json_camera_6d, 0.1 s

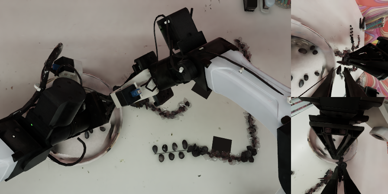R -45 -14 809, -78 30 55, -43 -90 -11, 10. L -81 14 801, 52 -25 81, 75 -30 -58, 22. Camera 853, 7 -35 -94
{"right": {"position": [-0.045, -0.014, 0.809], "rotation": [-0.463, 0.323, -0.825, -0.426, -0.898, -0.113], "gripper": 0.010}, "left": {"position": [-0.081, 0.014, 0.801], "rotation": [-0.394, -0.919, -0.031, 0.755, -0.304, -0.581], "gripper": 0.022}}

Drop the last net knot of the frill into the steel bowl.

{"right": {"position": [-0.045, -0.014, 0.809], "rotation": [-0.463, 0.323, -0.825, -0.426, -0.898, -0.112], "gripper": 0.000}, "left": {"position": [-0.081, 0.013, 0.800], "rotation": [-0.398, -0.917, -0.033, 0.752, -0.306, -0.585], "gripper": 0.023}}
